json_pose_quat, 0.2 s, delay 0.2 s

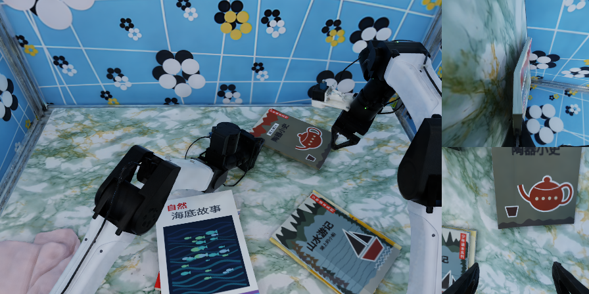R 481 -290 135, 14 20 -97, 83 -56 0, 79. L 561 -109 28, 70 -66 -29, 23 -18 96, 5. Camera -101 12 716, 68 -1 -73, -1 -100 0
{"right": {"position": [0.481, -0.290, 0.135], "rotation": [0.056, -0.877, -0.465, -0.108], "gripper": 0.079}, "left": {"position": [0.561, -0.109, 0.028], "rotation": [0.548, 0.735, 0.328, 0.229], "gripper": 0.005}}

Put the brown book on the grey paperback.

{"right": {"position": [0.474, -0.287, 0.156], "rotation": [0.049, -0.875, -0.465, -0.122], "gripper": 0.078}, "left": {"position": [0.557, -0.112, 0.042], "rotation": [0.557, 0.732, 0.315, 0.233], "gripper": 0.000}}
